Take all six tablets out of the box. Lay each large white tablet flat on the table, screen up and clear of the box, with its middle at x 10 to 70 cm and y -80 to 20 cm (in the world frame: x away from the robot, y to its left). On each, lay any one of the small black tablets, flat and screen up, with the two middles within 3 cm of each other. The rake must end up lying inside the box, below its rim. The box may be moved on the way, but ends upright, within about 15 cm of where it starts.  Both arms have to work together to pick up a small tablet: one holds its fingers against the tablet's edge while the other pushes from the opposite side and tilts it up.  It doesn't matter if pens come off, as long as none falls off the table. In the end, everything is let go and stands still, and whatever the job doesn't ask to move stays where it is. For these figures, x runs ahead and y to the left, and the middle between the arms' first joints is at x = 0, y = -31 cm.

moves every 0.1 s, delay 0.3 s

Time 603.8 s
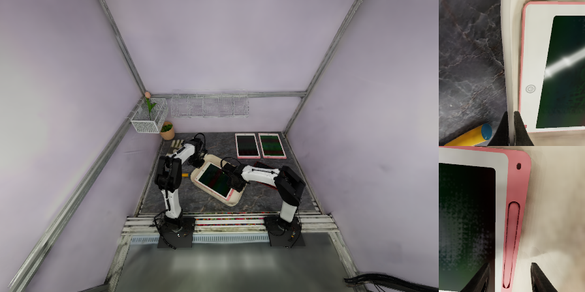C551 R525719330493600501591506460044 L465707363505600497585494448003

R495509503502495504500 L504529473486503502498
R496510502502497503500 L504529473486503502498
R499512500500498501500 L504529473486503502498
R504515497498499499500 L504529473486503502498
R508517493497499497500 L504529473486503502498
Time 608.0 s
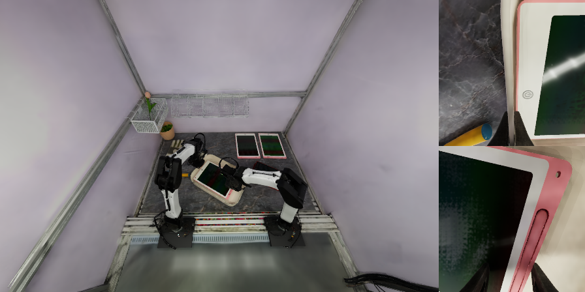C551 R521716333494598518595511472045 L465707363505600497585494448003

R465463526535506514500 L504529473486503502498
R466463525535507514500 L504529473486503502498
R467464524534507514500 L504529473486503502498
R468464522534507514500 L504529473486503502498
R470466522530510514500 L504529473486503502498
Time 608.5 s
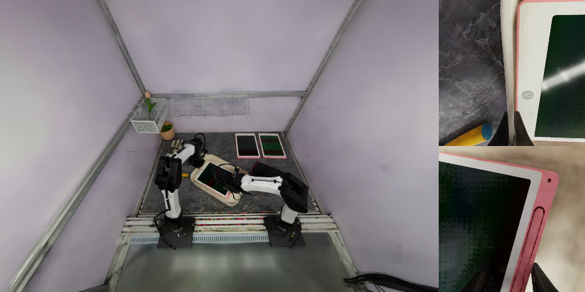C551 R521713334504589545596509474045 L465707363505600497585494448003

R471469522527513514500 L504529473486503502498
R471471524521519515500 L504529473486503502498
R471473525517524514500 L504529473486503502498
R470472526515526516500 L504529473486503502498
R469472526515527518500 L505529473486503501498
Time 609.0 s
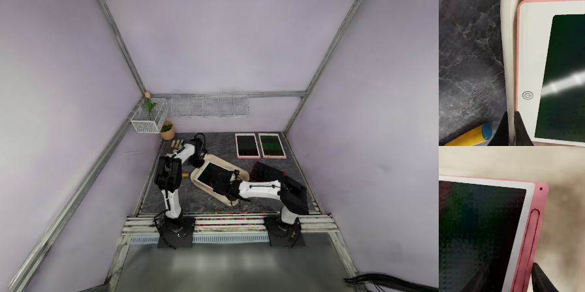C551 R521709335511579560595510469045 L465707363505600497585494448003

R466470525510520524500 L505528473486504501498
R462469524506513530500 L505528472486504501498
R460468523502506535500 L506529472486504501498
R458464523499502538500 L506528472486504501498
R458458522500497541500 L506528472486504501498
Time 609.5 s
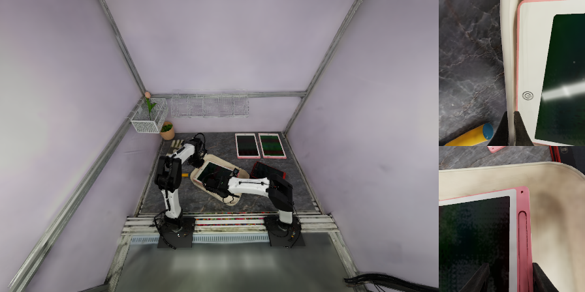C551 R521704338527579555584508447046 L464707364505600497586495449003

R460457521503494541500 L506529472486504501498
R462463519505491540500 L506529472486504501498
R465472518506490537500 L506529472486504501498
R468480517507489534500 L506528472486504501498
R470484517509489532500 L506528472486504501498
